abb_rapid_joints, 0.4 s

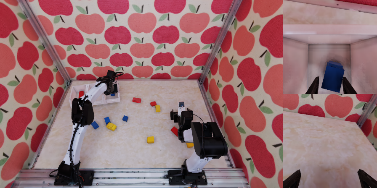R joints 0 94 19 53 7 -8, 387 -326 70, 93 -12 -36, -6 -98 18, 94. L joints -16 147 134 -51 -12 -22, 589 174 45, 48 8 -87, 15 -99 -1, 41. Camera -132 -66 873, 64 1 -77, 0 -100 -1
T_ROB_R: MoveAbsJ [-0.3,93.5,19.4,53.5,6.6,-8.0], vmax, fine, tool0;
T_ROB_R: g_MoveTo 94.0;
T_ROB_L: MoveAbsJ [-15.8,146.8,134.5,-50.8,-12.3,-22.2], vmax, fine, tool0;
T_ROB_L: g_MoveTo 41.0;

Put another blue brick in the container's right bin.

T_ROB_L: MoveAbsJ [-16.5,141.7,137.3,-58.9,-12.6,-23.5], vmax, fine, tool0;
T_ROB_L: g_MoveTo 41.8;
